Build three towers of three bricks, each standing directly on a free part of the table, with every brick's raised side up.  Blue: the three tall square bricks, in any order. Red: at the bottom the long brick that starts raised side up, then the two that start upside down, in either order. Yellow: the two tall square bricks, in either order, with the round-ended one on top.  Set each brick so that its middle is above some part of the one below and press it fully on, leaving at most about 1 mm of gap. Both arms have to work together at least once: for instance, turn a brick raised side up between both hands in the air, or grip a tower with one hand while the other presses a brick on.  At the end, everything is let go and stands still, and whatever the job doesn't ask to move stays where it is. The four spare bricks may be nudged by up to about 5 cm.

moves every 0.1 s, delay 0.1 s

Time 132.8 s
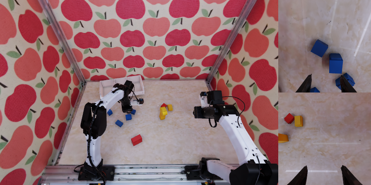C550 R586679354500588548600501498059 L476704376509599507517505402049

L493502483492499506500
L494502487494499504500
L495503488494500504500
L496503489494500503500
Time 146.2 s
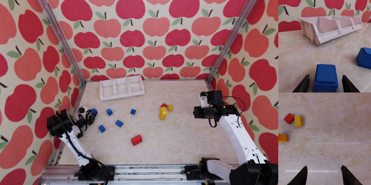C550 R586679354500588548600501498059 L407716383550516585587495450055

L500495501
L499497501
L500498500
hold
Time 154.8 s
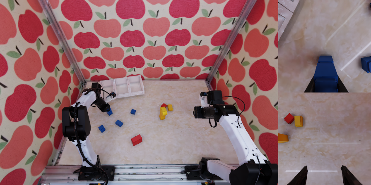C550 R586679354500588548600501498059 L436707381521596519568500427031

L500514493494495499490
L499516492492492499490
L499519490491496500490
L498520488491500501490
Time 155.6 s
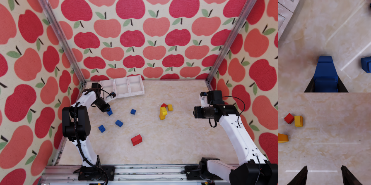C550 R586679354500588548600501498059 L436707381521596520568500427031

L497525484488495501490
L497526483488496501490
L497527483488498501490
L497527483488499502490
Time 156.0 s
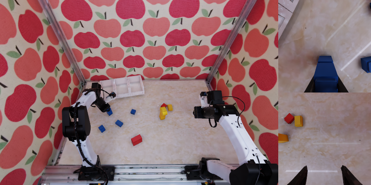C550 R586679354500588548600501498059 L436707381521596519568500427031

L497527483488499502490
L497527483488499502490
L497527483488499502490
L497527483488499501490
L497526483488499501490
L497527483488499501490
L497527483488499502490
L499529482489504502490
L501530482489509502490
L502531482489510502490
L501531482487499500490
L499531482484487499490
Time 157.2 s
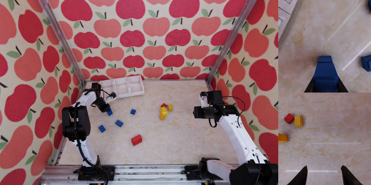C550 R586679354500588548600501498059 L437707381521596519565501424031

L499531482486494500490
L499531482488504502490
L499531482487502501490
L499530482486497501490
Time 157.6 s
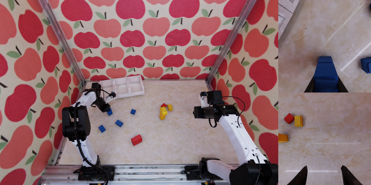C550 R586679354500588548600501498059 L437707381521596520568500426031

L497530480485496501490
L495528478486498502490
L494529477486499503490
L495529477486499503490
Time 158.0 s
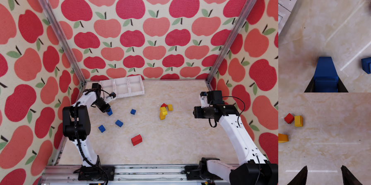C550 R586679354500588548600501498059 L437708381521596519568499427031

L496529477486499502490
L497529477486499502490
L497528477486500502490
L497528477486500502490
L497529477486499502490
L497529477486499502490
L497529477486499502490
L496529477486500503490
L496529476486500503490
L495530476486500504490
L494530475486500505490
L494530475486500505490
L494530475486500505490
L493530475485499505490
L493530475485499505490
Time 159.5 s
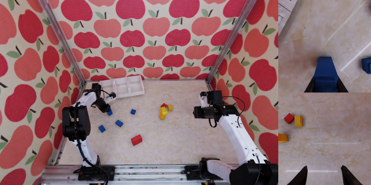C550 R586679354500588548600501498059 L437708381521596520568500427031

L493530475485499505490
L493530476485500505490
L493530475485500505490
L493530475485500505490
L496514488492500502490
L500498500500501500490
L500494500
L500489500
L498475495
L497460491
L493453475
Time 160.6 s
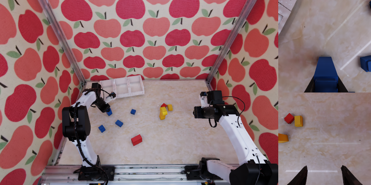C550 R586679354500588548600501498059 L436704380521596519568500427031

L489454459
L485464442498501499490
L484477433495501498490
L486489434493502497490
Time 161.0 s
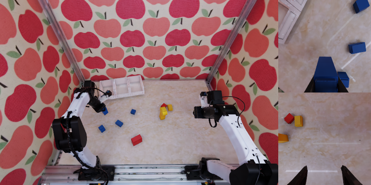C550 R586679354500588548600501498059 L431689367519595524569504428031

L489494439493503497490
L494502450494503496490
L497507459496504496490
L501512474497504496490
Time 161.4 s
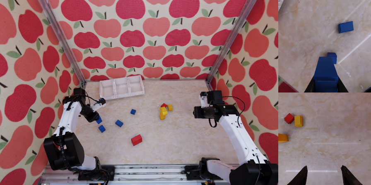C550 R586679354500588548600501498059 L427688352518596521570502428031

L503513486497503496490
L505508495498503496490
L504504499499502497490
L504502501500501497490
